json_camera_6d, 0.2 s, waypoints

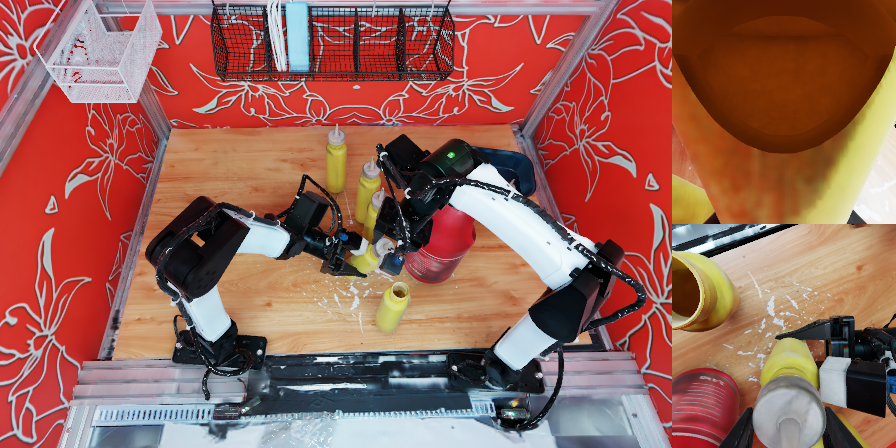R 100 40 739, -32 55 77, -89 -45 -5, 42. L 65 93 863, 89 41 21, -30 87 -40, 49. Camera 871, 1 -51 -86
{"right": {"position": [0.100, 0.040, 0.739], "rotation": [-0.313, 0.705, -0.637, -0.893, -0.446, -0.054], "gripper": 0.042}, "left": {"position": [0.065, 0.093, 0.863], "rotation": [0.340, -0.293, -0.894, -0.303, 0.866, -0.399], "gripper": 0.049}}

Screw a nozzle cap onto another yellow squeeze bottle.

{"right": {"position": [0.098, 0.040, 0.745], "rotation": [-0.463, 0.618, -0.636, -0.801, -0.599, 0.001], "gripper": 0.040}, "left": {"position": [0.068, 0.089, 0.857], "rotation": [0.316, -0.291, -0.903, -0.306, 0.869, -0.388], "gripper": 0.045}}
